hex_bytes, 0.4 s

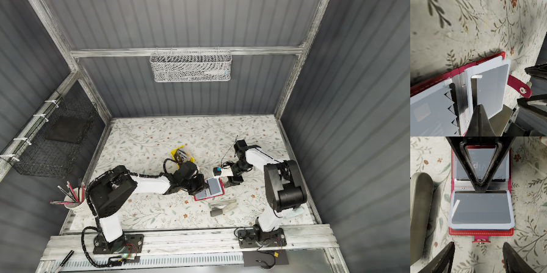R 88 835 390, -52 85 -13, -23 1 97, 54. L 1 860 370, 71 69 16, 67 -73 17, 0. Camera 886, -1 78 63, 100 1 0

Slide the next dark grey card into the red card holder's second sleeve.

7FB8027FD8058108026C67FA7F780480A7FD806FF8
